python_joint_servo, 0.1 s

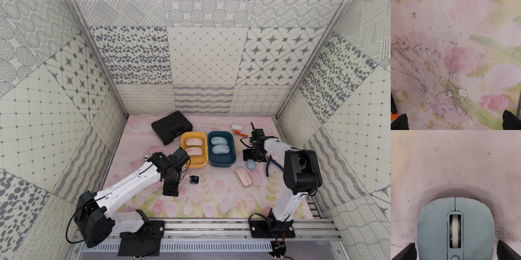R joints 3 106 68 -42 1 7, 359 -285 21, 15 -1 -99, -7 -100 0, 78. L joints -43 74 62 -70 -2 52, 170 151 137, 10 -9 -99, -99 9 -11, 92. Camera -109 63 883, 63 -1 -78, 0 -100 1
right.servo_j([0.055, 1.853, 1.180, -0.738, 0.012, 0.114])
right.gripper.move(0.078)
left.servo_j([-0.751, 1.293, 1.078, -1.223, -0.028, 0.915])
left.gripper.move(0.092)

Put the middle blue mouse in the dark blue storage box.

right.servo_j([0.055, 1.860, 1.181, -0.736, 0.012, 0.114])
right.gripper.move(0.075)
left.gripper.move(0.093)
